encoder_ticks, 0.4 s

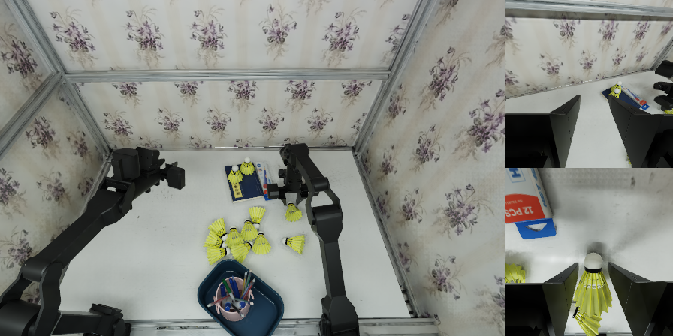R joints 9 143 124 -82 -1 5, 430 -232 27, -19 -2 -98, 7 -100 0, 42. L joints -14 80 62 -6 6 0, 429 181 267, 86 -32 -40, -33 -94 4, 41. Camera -113 -68 889, 64 -2 -77, -1 -100 1
2152,3674,3464,1110,2041,2105,42,1892,2961,2755,1984,2113,2052,41

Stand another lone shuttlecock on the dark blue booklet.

2155,3677,3439,1131,2045,2107,40,1892,2961,2755,1984,2113,2052,42
